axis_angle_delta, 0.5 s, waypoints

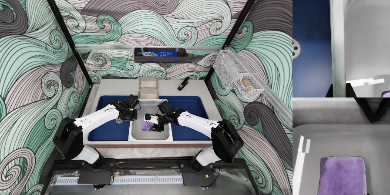R 219 -19 114, 3 63 -77, 100 -1 3, 53. L 270 109 136, 33 -15 -93, 1 -99 16, 13. Camera -142 21 857, 63 -1 -77, 2 -100 2

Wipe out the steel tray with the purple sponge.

right position: 9.0 -0.8 -1.5; rotation: -0.91 -0.33 0.24 3.1; gripper: 1.2
left position: -0.2 0.2 -0.1; rotation: 0.66 0.70 -0.26 1.5; gripper: 0.0
